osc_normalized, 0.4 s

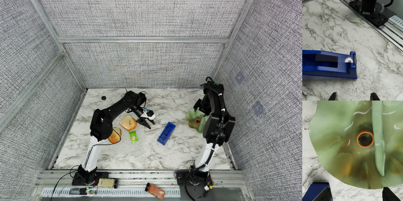R 367 -388 150, 1 4 -100, -61 -79 -4, 59. L 278 -53 145, -53 -66 -53, -79 62 3, 37. Camera -125 -50 885, 64 0 -77, 0 -100 0

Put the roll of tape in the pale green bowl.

[0.003, 0.001, 0.000, 0.000, 0.000, 0.000, -0.29, 0.000, 0.000, 0.000, 0.000, 0.000, 0.000, 0.18]
